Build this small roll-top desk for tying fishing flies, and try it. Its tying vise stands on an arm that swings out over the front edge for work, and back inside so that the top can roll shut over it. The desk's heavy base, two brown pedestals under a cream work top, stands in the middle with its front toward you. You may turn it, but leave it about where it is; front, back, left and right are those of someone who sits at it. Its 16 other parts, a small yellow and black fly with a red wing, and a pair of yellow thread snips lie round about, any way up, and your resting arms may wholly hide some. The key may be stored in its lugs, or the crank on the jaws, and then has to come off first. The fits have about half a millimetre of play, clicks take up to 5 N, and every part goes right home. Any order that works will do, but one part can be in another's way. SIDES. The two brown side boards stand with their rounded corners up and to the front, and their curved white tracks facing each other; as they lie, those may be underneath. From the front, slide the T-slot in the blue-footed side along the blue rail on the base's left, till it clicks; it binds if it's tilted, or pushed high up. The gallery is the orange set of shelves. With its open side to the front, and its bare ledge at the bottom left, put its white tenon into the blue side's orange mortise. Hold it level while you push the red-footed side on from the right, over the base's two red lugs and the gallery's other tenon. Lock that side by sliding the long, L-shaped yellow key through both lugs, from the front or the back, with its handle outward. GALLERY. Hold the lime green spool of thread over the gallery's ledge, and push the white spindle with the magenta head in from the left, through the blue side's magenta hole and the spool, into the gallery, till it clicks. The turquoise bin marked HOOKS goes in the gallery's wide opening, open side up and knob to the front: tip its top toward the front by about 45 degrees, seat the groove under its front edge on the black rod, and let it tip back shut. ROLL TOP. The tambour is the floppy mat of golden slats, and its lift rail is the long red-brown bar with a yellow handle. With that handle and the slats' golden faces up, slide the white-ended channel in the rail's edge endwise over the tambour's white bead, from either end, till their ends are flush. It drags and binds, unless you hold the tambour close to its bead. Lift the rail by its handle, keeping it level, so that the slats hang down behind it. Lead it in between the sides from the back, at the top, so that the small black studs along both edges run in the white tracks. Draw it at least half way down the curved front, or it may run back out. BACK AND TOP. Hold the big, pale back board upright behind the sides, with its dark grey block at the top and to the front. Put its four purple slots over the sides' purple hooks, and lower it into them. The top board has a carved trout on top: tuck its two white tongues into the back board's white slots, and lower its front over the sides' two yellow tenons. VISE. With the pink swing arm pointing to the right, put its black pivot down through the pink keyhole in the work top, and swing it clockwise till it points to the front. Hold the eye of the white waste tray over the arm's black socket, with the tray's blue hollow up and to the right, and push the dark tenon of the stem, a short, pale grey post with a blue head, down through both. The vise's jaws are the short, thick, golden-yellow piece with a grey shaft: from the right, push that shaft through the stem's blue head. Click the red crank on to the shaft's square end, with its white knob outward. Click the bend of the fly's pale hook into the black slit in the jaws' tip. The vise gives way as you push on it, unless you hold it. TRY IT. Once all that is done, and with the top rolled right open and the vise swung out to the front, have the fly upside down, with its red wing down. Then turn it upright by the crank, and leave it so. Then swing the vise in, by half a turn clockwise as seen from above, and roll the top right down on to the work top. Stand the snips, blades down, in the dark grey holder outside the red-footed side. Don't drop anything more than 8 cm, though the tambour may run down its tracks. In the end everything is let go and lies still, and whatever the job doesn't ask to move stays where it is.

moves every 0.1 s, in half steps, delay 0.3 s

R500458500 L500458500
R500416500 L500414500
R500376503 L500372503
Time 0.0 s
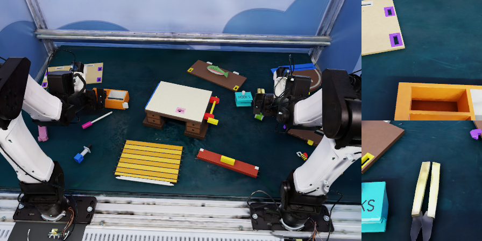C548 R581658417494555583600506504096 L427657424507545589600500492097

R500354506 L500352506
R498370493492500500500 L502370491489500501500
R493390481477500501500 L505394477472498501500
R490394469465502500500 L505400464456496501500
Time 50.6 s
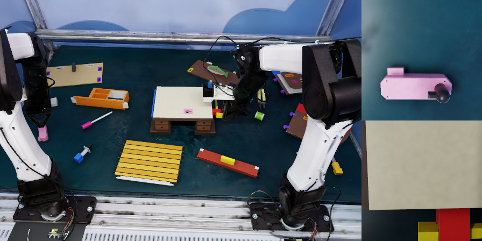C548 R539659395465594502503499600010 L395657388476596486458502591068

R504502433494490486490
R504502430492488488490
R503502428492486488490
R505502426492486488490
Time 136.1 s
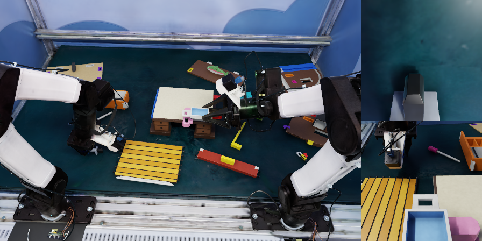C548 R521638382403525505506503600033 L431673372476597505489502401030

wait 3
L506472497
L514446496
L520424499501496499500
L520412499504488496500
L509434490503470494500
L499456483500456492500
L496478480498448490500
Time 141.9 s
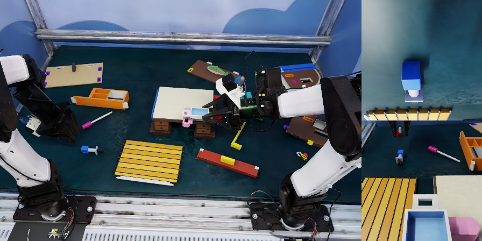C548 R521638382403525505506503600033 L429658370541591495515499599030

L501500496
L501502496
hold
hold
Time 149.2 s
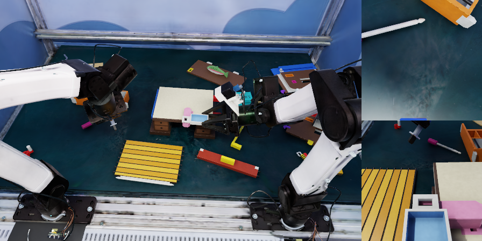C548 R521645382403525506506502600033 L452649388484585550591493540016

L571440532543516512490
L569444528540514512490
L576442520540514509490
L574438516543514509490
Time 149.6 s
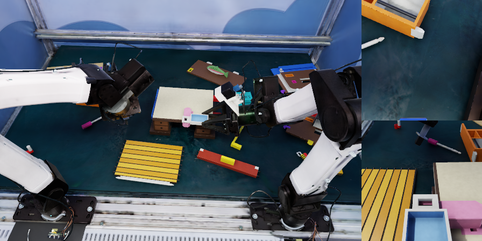C548 R521645382403525506506502600033 L462644391486575565597496526016

L576438512541514508490
L580436504541514505490
L581434500543512504490
L585432496544512502490
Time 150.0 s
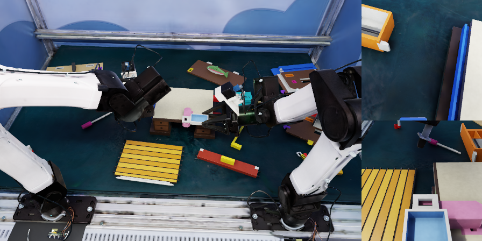C548 R521645382403525506506502600033 L473639391490564576599499513016

L587434490544510502490
L589436488543508501490
L588436486542508498490
L565446494535502497490
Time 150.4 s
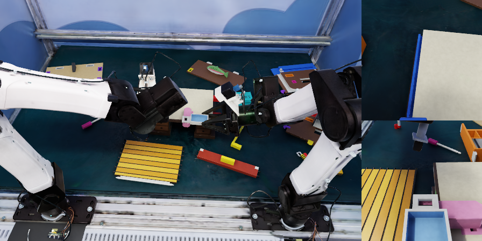C548 R521645382403525506506502600033 L485634387498551586600502501016

L564448498531500496490
L565452502529500494490
L558458501525500493490
L547466508521498495490
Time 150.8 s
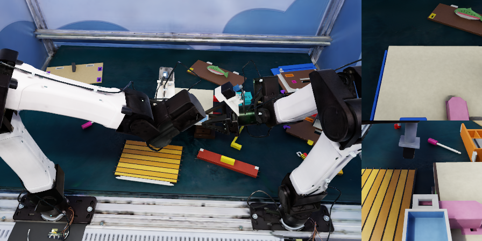C548 R521645382403525506506502600033 L497629384504539592600505494016

L542468516519496493490
L538478521515496492490
L532490521512496492490
L525498514511496494490
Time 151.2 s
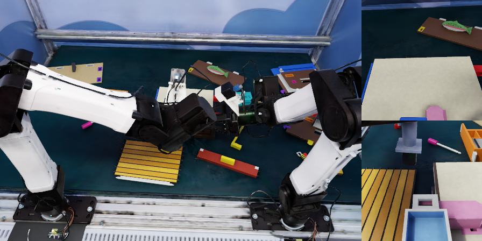C548 R521645382403525506506502600033 L504627383506532595599506492016

L518502510510494492490
L512506508508494494490
L507510507508494494490
L506514505507494495490
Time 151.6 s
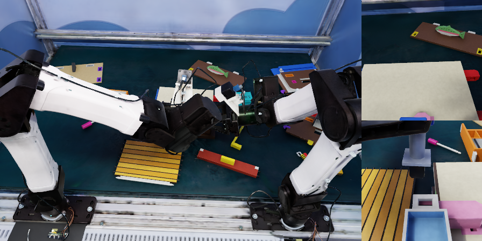C548 R521645382403525506506502600033 L508627384508529595599505490016

L503516506508494497490
L505514507508494497490
L503508506507494495490
L505502507506496497490
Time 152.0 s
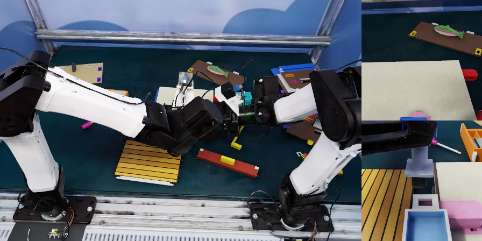C548 R521645382403525506506502600033 L508629384508529596599504491016

L503498506506496497490
L503498506506496497490
L504498504507496498490
L503498506507496498490
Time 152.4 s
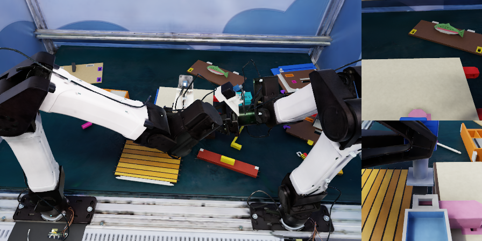C548 R521645382403525506506503600033 L509631384508528596600504491016

L503500506506496500490
hold
hold
hold
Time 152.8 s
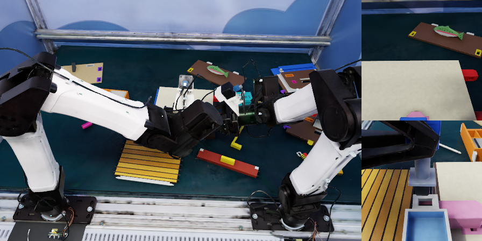C548 R521645382403525506506503600033 L509631385507527596600503492016

hold
hold
hold
hold
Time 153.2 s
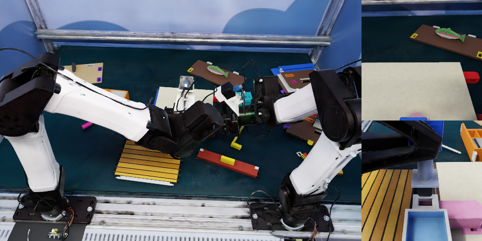C548 R521645382403525506506503600033 L509631385506525597600503493016

R500500500500500497490 L499504501
R501502501 L497510503
R501502501501502496490 L497514503
R502500504 L496520504
R502500504 L496516504
R502500504 L496510504
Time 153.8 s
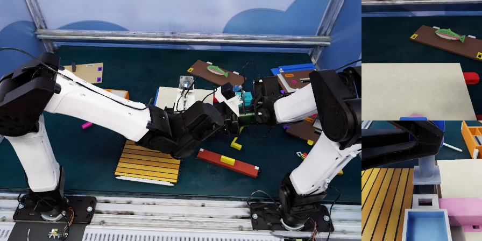C548 R521646382403526505506504600033 L509631385506525597600503493016

R502500504 L497506503
L497504503
R502498504 L496506504
R500498506 L496506504
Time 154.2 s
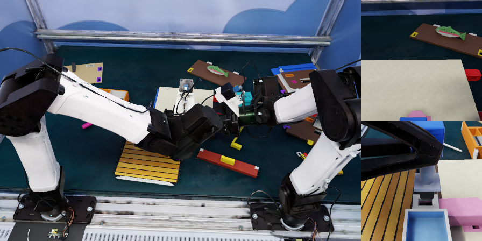C548 R521646382403526505506503600033 L509633385506525597600504492016

R500498506 L497506503
hold
hold
hold
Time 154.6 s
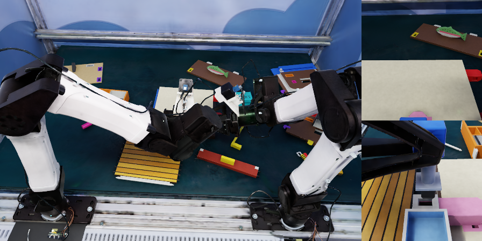C548 R521646382404526506507503600033 L508633385506525597600504493016

L503502497
R500500503503500497490 L505502494
L504502496
L504502496
L504500496
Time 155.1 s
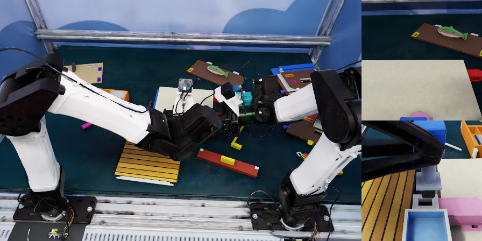C548 R521646382404527506507503600033 L508633386506525597600504493016

L504500496
L504500496
L506500497
L504500498
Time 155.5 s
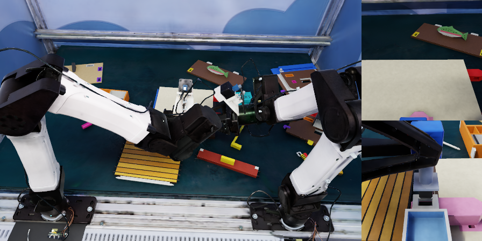C548 R521646382404528506507502600033 L508633386506525597600504493016

L504498498
L504496498
L503494500
L506494500
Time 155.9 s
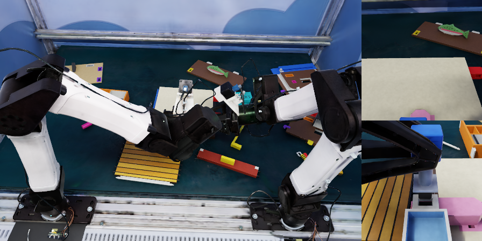C548 R521646382404528506507501600033 L508634386505526597600505493016

L506494500
L503494500
hold
hold
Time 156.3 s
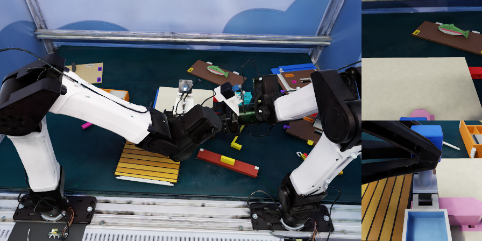C548 R521646382404528506507501600033 L508634386505526597600504493016

hold
L500502500
L500504503
L500506503
L500508503
L499510501
L499514501
L497514503
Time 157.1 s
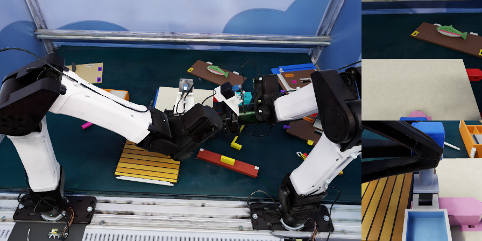C548 R521646382404528506507501600033 L509633386506525597600503493016

L496516502
L496516502
L493518502
L493520502
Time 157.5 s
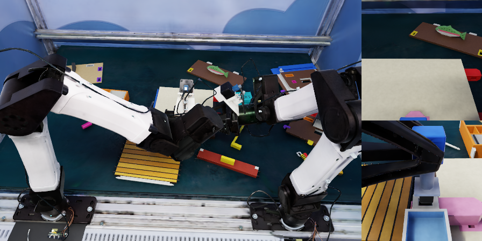C548 R521646382404528506507501600033 L509634386506525597600502493016

L492522500
L493522499
L493522499
L493522499
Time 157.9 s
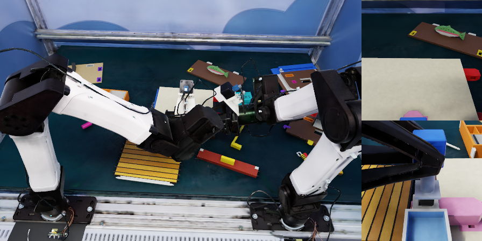C548 R521646382404528506507501600033 L510634386506525597600502493016

L493522499497500506490
L491522498499500507490
L491522498499500507490
L491522498499500507490
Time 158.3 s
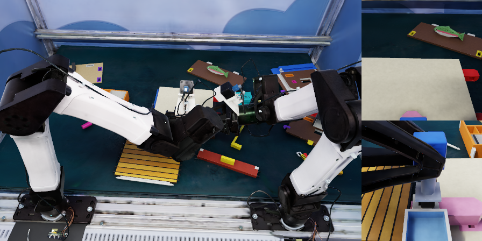C548 R521646382404528506507501600033 L510634386507525597600501493016

L491522498499500507490
L493522499496500507490
L493520499496500507490
L493520499496502510490
L496518499496502507490
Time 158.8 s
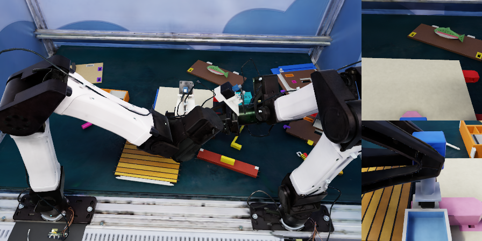C548 R521646382404528506507501600033 L510634386506524597600500494016

L496518499495502509490
L496518499495502509490
L496516499496502510490
L496516499496502510490
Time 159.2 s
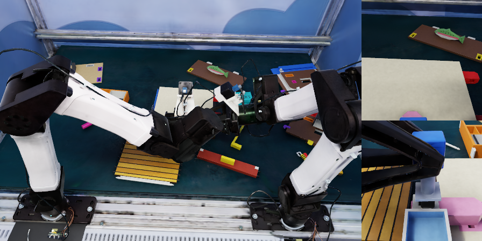C548 R521646382404528506507501600033 L510634386506523597600498494016

L497516497496502510490
L497516497496502510490
L497516497496502510490
L496516499496502510490
L496516499496502510490
L497516497496504510490
L497516497496504510490
L497510497496502510490
L499502499496502510490
L497494500496502510490
L497486503496502510490
L499480501498502509490
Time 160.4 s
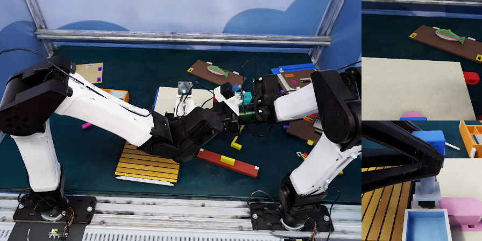C548 R521646382404528506507501600033 L509634386506523597600498495016

L500472503497502506490
L500472503
L500474503
L500474503
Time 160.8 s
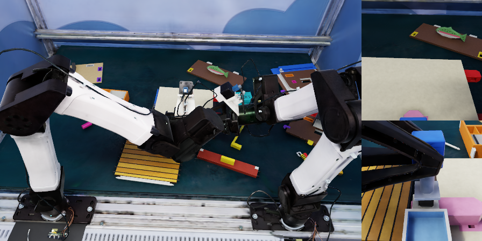C548 R521646382404528506507501600033 L509634386505524597600501494016

L500474503
L500474503
L500474503
L500474503
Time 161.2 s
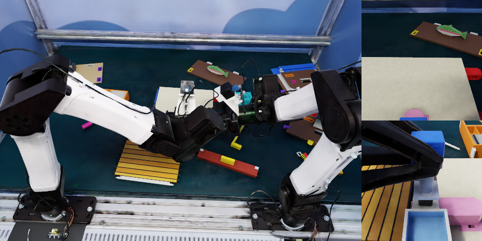C548 R521646382404528506507501600033 L509634385505525597600503494016

L503472503503498494490
L506468503505498491490
L503470503505496491490
L503472503507496490490
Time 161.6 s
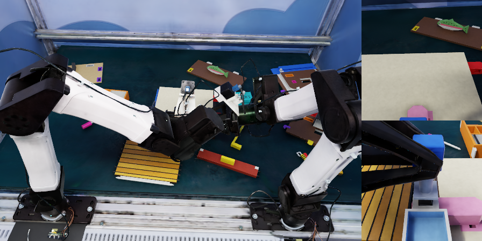C548 R521646382404528506507502600033 L509635385505528596599507492016

L503474503507496490490
L503480503507496490490
L503484503505496491490
L503488503504498493490
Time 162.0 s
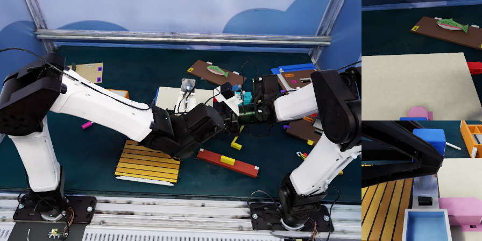C548 R521646382404528506507502600033 L509634385506528596599507492016

L501492501503498494490
hold
hold
hold
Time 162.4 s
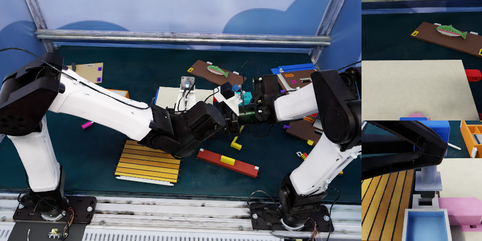C548 R521646382404528506507502600033 L509632386505526596600504493016

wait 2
L500506497
L498510496
L497514494
R501500499500498497490 L494518495499500501490
L494518495
L494518495
L494518495
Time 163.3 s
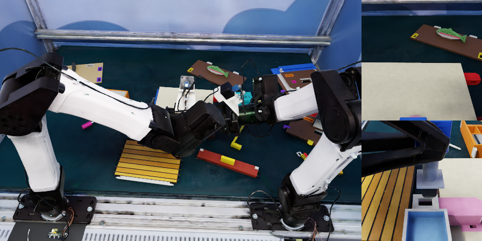C548 R521646382404528506507502600033 L509631386505525597600503494016

L494518495
L494518495
L496516496
L497512497
